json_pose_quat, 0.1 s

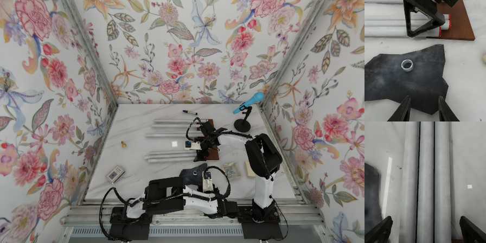R 317 -14 35, -2 53 -85, 100 5 1, 89. L 139 -53 39, 81 7 -59, 8 -100 -1, 37. Camera -133 63 887, 63 0 -77, -1 -100 0
{"right": {"position": [0.317, -0.014, 0.035], "rotation": [0.197, -0.660, -0.698, -0.194], "gripper": 0.089}, "left": {"position": [0.139, -0.053, 0.039], "rotation": [0.023, -0.890, -0.032, -0.454], "gripper": 0.037}}

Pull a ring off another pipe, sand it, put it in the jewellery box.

{"right": {"position": [0.317, -0.014, 0.027], "rotation": [0.199, -0.665, -0.695, -0.185], "gripper": 0.085}}
